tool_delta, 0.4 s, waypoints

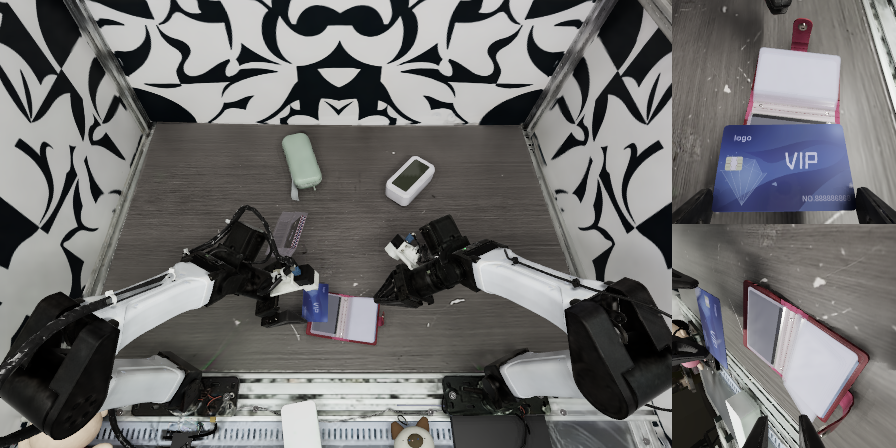R 104 760 272, -73 67 -11, 67 74 7, 18. L -65 766 271, 73 69 -3, -2 -3 -100, 84. Camera 839, 1 86 51, 100 -1 0

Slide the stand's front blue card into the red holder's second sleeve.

R501500500500500500501 L502499498501501501495
